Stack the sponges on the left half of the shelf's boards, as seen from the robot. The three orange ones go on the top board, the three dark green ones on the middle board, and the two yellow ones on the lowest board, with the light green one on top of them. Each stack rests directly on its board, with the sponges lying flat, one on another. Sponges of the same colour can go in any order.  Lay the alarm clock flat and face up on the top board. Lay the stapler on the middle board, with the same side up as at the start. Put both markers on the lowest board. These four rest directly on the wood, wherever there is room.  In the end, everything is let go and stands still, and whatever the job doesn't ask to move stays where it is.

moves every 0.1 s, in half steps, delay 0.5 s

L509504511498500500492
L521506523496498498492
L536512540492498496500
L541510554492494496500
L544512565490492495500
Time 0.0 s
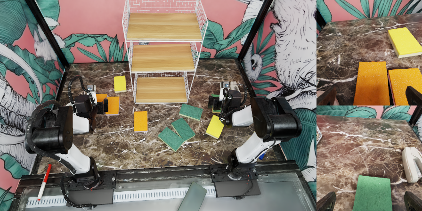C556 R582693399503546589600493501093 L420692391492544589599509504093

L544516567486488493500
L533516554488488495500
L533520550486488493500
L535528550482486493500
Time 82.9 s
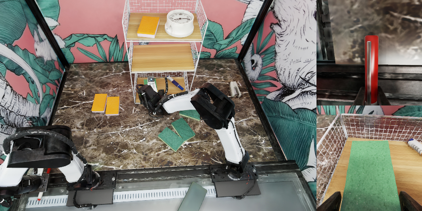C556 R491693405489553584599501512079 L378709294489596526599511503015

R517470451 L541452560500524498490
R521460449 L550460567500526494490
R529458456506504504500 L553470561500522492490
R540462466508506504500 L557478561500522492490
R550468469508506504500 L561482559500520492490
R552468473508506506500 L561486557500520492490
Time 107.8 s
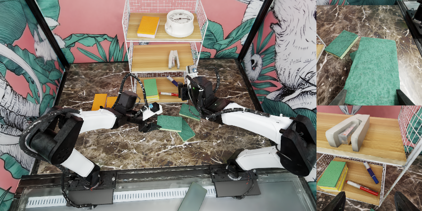C556 R533654389478535591597496524067 L503684353587549510511500401057

R502528470508448502500 L482428539513432489490
R502526470508448502500 L478428539511432489490
R502528470508448502500 L476424543511430487490
R502534470506448502500 L475414545515430485490
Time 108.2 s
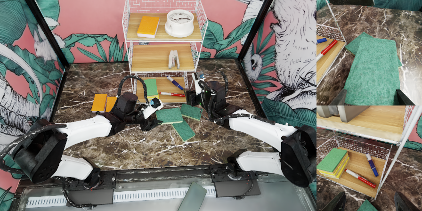C556 R540663387466538586592497538067 L502677356580550533537503407057

R504542468506446502500 L475406545517430483490
R504544464504446502500 L474406541517430481490
R504540462506446502500 L472406539517430481490
R502538462508446502500 L470412538517428481490
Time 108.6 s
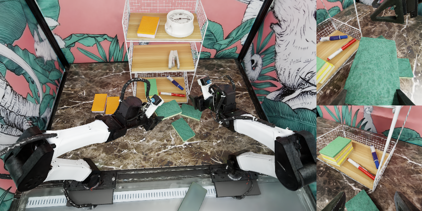C556 R546670385452539579585498553067 L501672358567550554560506420057

R504540460508446502500 L470420536517428481490
R508540462508448502500 L468426534515430481490
R508532464508448504500 L464426530517430481490
R506524468508452504500 L465426526517434481490
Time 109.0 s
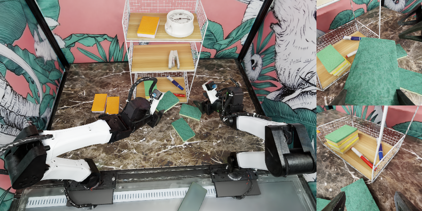C556 R551679384440541568575500566067 L500664361550547573580508440057

R496512468506460506500 L469438520515448483490
R492512464504466508500 L469444516515452485490
R492510464501470510500 L471450514515454485490
R498510470499474510500 L477450511515458485490
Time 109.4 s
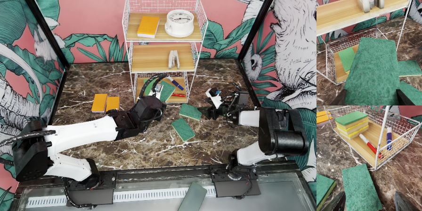C556 R556688381429543556562500578067 L499656365528542586593508465057

R496504472499478512500 L480456507515464487490
R493500474499480512500 L480458505513468487490
R491498473497482512500 L482458505513470489490
R493498476497484512500 L484458507515470487490
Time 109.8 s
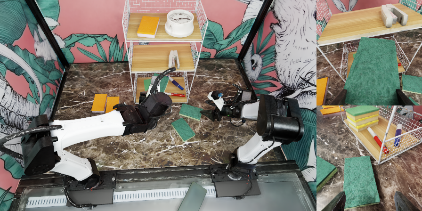C556 R559693380422543546550497587067 L497649368509538592599507488057

R493498476495486514500 L484458505515470489490
R493496476495488514500 L484464503515474489490
R489492477495490516500 L486468499513480491490
R487486479497492516500 L486474497512486493490
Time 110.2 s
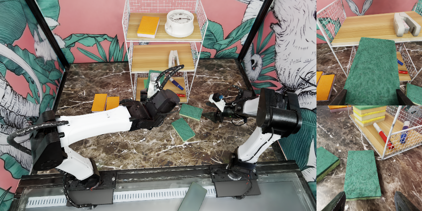C556 R560696379419544540543497590067 L495646370496536593600505502057

R487484481497494516500 L490474497512490493490
R487484483495496516500 L494474500512492493490
R489484485495498516500 L496474500512492493490
R491486487495498514500 L498476500510494493490
